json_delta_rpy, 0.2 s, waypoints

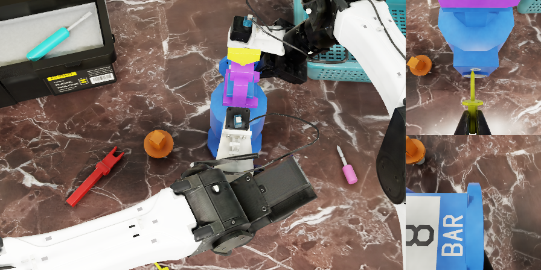R 468 -93 97, 4 56 -83, 100 -9 -2, 9. L 259 -37 150, 61 -4 -79, -8 -100 -1, 9. Camera 7 -2 857, 41 1 -91, 0 -100 -1

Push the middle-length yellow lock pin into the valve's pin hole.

{"right": {"position": {"x": 1.5, "y": -3.6, "z": -0.3}, "rotation": {"roll": -0.3, "pitch": 0.2, "yaw": -0.4}, "grip": 0.00}, "left": {"position": {"x": -2.2, "y": -3.1, "z": 0.0}, "rotation": {"roll": -0.4, "pitch": 0.8, "yaw": -0.5}, "grip": 0.00}}
